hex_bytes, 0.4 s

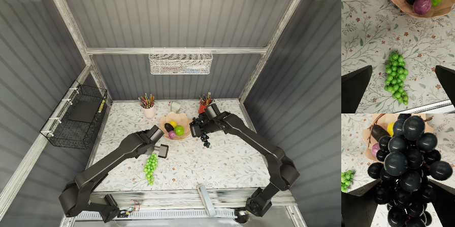R 155 687 431, -39 85 36, 89 25 38, 52. L -107 691 321, 7 92 39, 97 2 -22, 85. Camera 898, -1 78 63, 100 1 0

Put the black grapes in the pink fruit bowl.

800800800800800800C90542798A518227F97C5000
